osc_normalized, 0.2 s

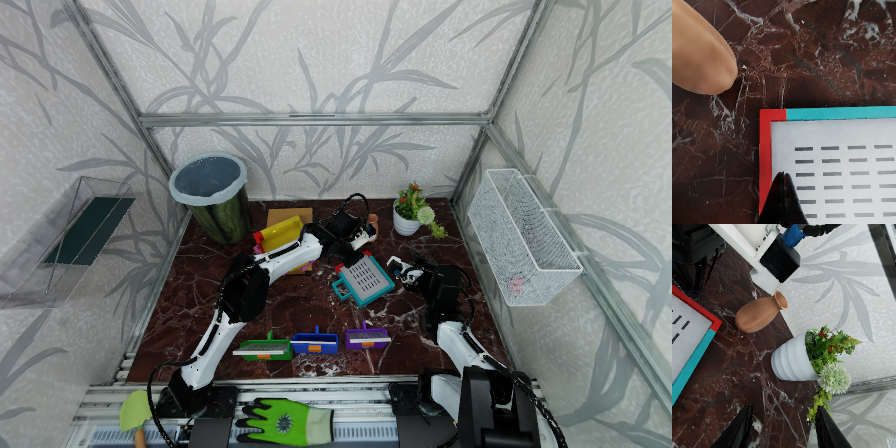R 345 -282 170, 93 23 -27, 35 -49 80, 42. L 420 -135 74, 29 -49 -82, -87 -50 -1, 0. Camera -116 -58 893, 64 -1 -77, -1 -100 0

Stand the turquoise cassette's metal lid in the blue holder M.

[-0.039, 0.063, -0.069, -0.122, -0.013, 0.171, 0.07, -0.011, 0.009, -0.001, 0.006, 0.001, -0.002, 1.00]
